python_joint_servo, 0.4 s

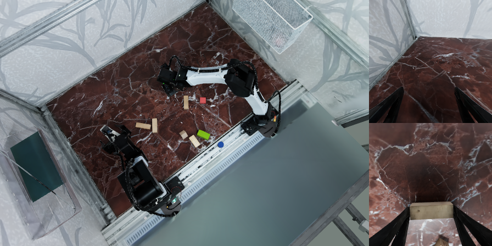R joints 36 125 92 -40 15 37, 413 -57 25, 39 -4 -92, -5 -100 3, 74. L joints -1 93 20 48 -18 -3, 379 345 69, 87 28 -40, 28 -96 -7, 92. Camera -10 188 1064, 21 -16 -96, -60 -80 0
right.servo_j([0.637, 2.177, 1.607, -0.696, 0.265, 0.639])
right.gripper.move(0.074)
left.servo_j([-0.015, 1.617, 0.357, 0.846, -0.310, -0.059])
left.gripper.move(0.092)

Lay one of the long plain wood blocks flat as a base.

right.servo_j([0.645, 1.819, 1.439, -0.789, 0.149, 0.348])
right.gripper.move(0.063)
